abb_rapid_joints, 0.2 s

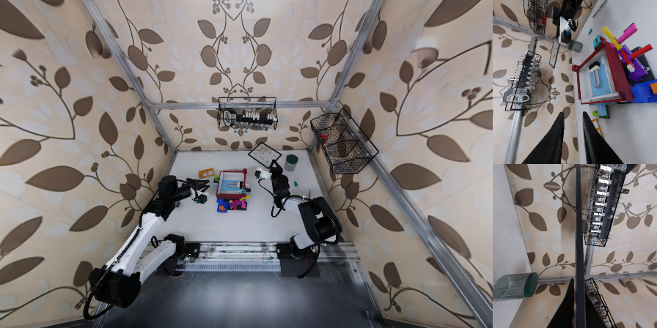R joints 20 87 31 63 18 -95, 416 -207 243, 99 3 11, -12 4 99, 4. L joints -11 48 40 -19 37 88, 259 153 258, 59 -73 -34, -45 6 -89, 25. Camera -140 -64 896, 64 2 -77, 1 -100 -2
T_ROB_R: MoveAbsJ [20.3,87.4,30.9,63.4,18.5,-95.3], vmax, fine, tool0;
T_ROB_R: g_MoveTo 4.0;
T_ROB_L: MoveAbsJ [-11.2,47.7,40.4,-18.7,36.8,88.1], vmax, fine, tool0;
T_ROB_L: g_MoveTo 24.9;

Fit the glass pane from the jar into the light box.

T_ROB_R: MoveAbsJ [27.9,80.9,32.1,60.6,12.0,-98.5], vmax, fine, tool0;
T_ROB_R: g_MoveTo 0.0;
T_ROB_L: MoveAbsJ [-17.4,54.4,34.7,15.0,36.1,96.1], vmax, fine, tool0;
T_ROB_L: g_MoveTo 24.2;
